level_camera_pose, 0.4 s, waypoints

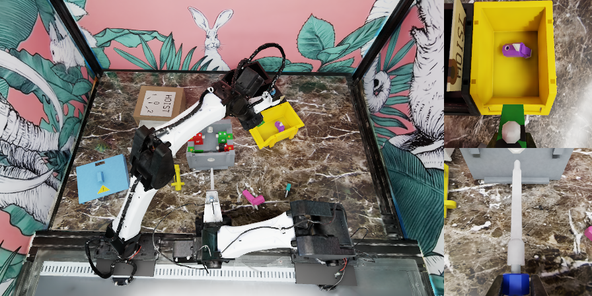R -28 803 205, -4 65 76, 100 0 5, 21. L 116 727 493, 47 85 24, 40 3 -92, 20. Camera 875, 0 88 47, 100 0 0
R493701301496565576600500505021 L529682373547585524540503408020

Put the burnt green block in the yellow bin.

R493701301496565576600500505000 L538692378557576530546501411000
